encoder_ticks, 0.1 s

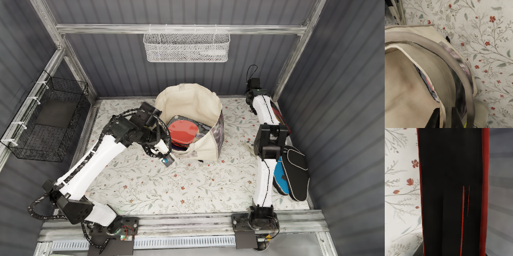R joints -4 133 123 -54 41 -30, 532 -447 145, 28 -67 -69, 17 -67 72, 34. L joints -40 85 98 -74 10 107, 242 67 282, 25 -44 -86, -45 74 -50, 11. Camera -161 -16 970, 57 -3 -82, -3 -100 1
2004,3562,3446,1430,2510,1703,34,1597,3014,3158,1210,2163,3264,11

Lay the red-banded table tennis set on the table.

1983,3587,3440,1545,2527,1707,0,1598,3013,3160,1213,2162,3269,0
